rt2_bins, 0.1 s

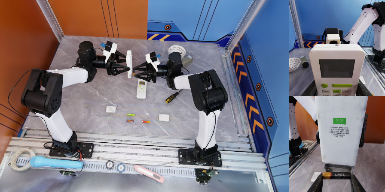R 350 15 191, -13 99 0, 99 13 -1, 43. L 350 58 245, -1 -100 0, -100 1 4, 54. Camera -162 -40 842, 50 2 -86, 6 -100 1

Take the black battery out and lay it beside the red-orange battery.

0 128 128 128 128 128 128 146 128 128 128 128 128 128 220
